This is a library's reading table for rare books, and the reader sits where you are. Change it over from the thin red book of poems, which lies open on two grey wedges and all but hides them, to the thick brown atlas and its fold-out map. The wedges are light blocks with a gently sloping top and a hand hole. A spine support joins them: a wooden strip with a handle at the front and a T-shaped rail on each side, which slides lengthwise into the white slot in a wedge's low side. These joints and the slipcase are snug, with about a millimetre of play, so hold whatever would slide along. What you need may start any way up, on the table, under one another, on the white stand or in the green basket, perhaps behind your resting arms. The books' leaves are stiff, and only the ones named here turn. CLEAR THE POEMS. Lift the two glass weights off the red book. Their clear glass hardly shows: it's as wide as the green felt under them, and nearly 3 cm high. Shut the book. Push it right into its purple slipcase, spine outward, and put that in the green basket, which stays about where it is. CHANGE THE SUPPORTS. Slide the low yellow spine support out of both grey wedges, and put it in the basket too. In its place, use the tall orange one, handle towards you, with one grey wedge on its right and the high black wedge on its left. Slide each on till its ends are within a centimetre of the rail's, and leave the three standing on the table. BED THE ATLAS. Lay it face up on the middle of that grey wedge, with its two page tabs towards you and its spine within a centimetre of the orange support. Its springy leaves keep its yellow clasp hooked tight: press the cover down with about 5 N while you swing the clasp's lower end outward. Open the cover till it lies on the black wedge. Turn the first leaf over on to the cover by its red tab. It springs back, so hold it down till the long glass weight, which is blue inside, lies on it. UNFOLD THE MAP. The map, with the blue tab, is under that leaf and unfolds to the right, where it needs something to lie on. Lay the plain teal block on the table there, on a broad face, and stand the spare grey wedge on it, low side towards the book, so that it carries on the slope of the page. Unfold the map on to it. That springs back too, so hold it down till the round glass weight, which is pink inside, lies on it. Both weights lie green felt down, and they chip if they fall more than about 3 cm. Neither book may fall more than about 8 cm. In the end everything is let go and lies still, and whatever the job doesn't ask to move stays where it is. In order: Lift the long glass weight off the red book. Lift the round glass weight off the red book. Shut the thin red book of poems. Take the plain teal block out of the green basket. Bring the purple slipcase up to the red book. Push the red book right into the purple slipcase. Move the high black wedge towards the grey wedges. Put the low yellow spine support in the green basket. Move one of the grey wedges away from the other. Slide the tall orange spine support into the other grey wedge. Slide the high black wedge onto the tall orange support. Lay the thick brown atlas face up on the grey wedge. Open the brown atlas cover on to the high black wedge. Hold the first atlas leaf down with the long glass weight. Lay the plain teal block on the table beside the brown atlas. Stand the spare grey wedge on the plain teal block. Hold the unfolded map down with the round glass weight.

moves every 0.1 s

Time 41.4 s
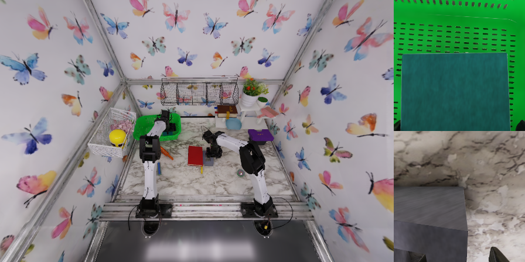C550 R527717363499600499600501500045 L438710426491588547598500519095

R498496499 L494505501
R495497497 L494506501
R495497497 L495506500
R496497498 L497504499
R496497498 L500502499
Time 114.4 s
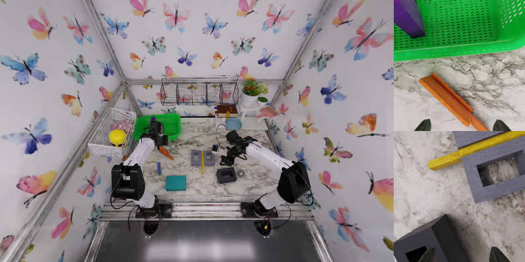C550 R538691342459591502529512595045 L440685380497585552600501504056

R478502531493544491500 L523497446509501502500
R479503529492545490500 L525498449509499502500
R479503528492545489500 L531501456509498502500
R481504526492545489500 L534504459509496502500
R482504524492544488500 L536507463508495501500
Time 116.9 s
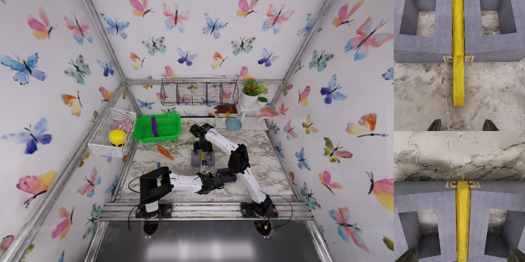C550 R508703366499600500600501499077 L510710332501573569600501498038

R500504500 L496497502
R500503500 L497498501
hold
hold
hold
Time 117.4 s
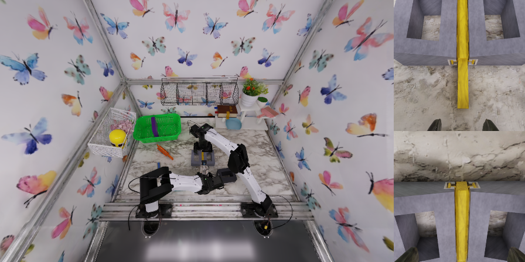C550 R508704366499600499600501499077 L509710332499572570600502499038

hold
hold
R497511504502499502500 L504507506500500498500
R494520507503499503500 L507512511500500497500
R494519507503499503500 L507513511500501497500
R494512507504499504500 L504516512
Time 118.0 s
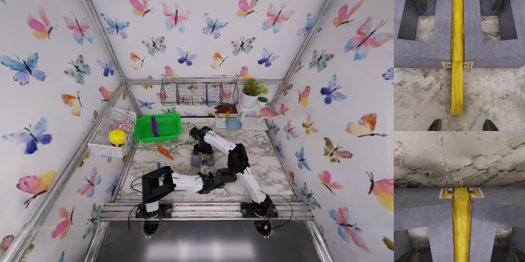C550 R508711366500600499600500499077 L511711334501571571600500499038

R494509507504499504500 L500516512
R497512503502499502500 L498519512499501501500
R497508504503499503500 L497520510
R497505504503499503500 L498517508498501501500
R498504502502499502500 L498514506
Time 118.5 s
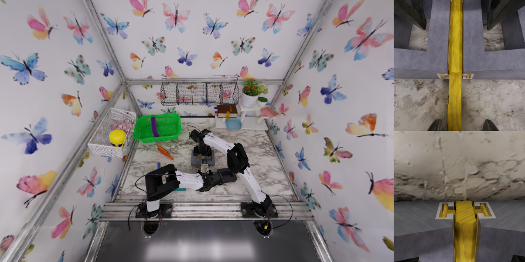C550 R508717366500600499600500499077 L511715338501570572600499500038

R499501502502499502500 L497513506497501501500
R500501500501499501500 L497515505497502502500
L495516504496502503500
R500497501 L494516503496501503500
R499496501 L494514501496501503500
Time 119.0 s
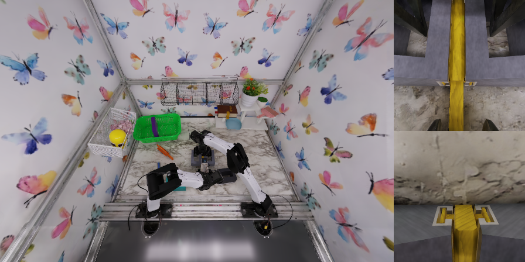C550 R508719366500600498600500499077 L511717340499570571600501500038

R499496501 L495513500497501502500
R499496501 L496511499497501501500
R499496501 L497510499497501501493
R499496501 L496510499497501501493
R499495501 L496510499497501501500
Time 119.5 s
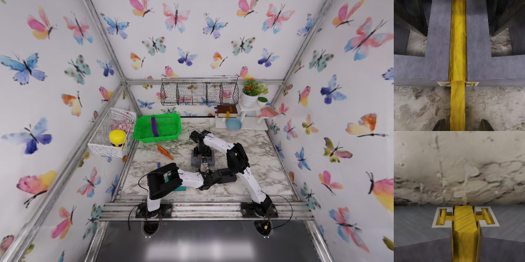C550 R508719366500600498600500499077 L511717341499570571600501500032

R499495501 L496509499497501501500
R499495501 L498506499
R500494501 L500502499
R499494501 L501500499500501500492
R499495501 L500500500500500500492
